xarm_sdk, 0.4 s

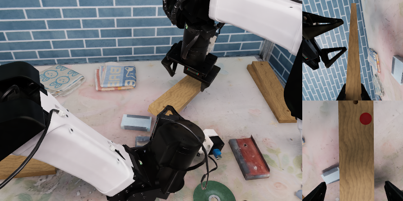R 407 -120 166, 27 -3 -96, -56 -82 -13, 87. L 293 -62 154, 99 -10 -12, -10 20 -97, 18. Camera -124 1 561, 75 -4 -66, -3 -100 3
right.set_servo_cartesian([407.0, -119.6, 166.2, -172.2, -13.9, -36.0])
right.set_gripper_position(787)
left.set_servo_cartesian([292.8, -61.6, 153.7, -96.9, 11.1, -96.9])
left.set_gripper_position(164)

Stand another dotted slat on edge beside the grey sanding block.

right.set_servo_cartesian([399.4, -155.2, 206.9, -173.2, -14.5, -32.4])
right.set_gripper_position(796)
left.set_servo_cartesian([284.0, -34.7, 153.0, -108.6, -0.4, -103.5])
left.set_gripper_position(0)
